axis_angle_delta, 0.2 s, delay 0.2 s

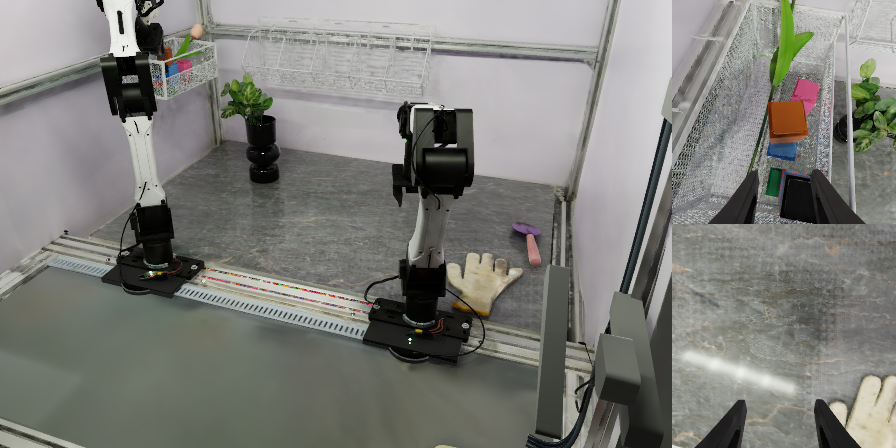R 258 -221 131, 33 11 -94, 31 -95 0, 52. L 354 497 394, 72 12 -68, 16 -99 0, 42. Camera -901 -447 735, 82 29 -49, 33 -94 0

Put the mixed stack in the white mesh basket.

right position: 0.0 0.0 0.0; rotation: 0.20 -0.59 0.78 0.1; gripper: 5.3
left position: -0.7 -0.7 3.2; rotation: 0.14 -0.99 0.08 7.8; gripper: 4.2
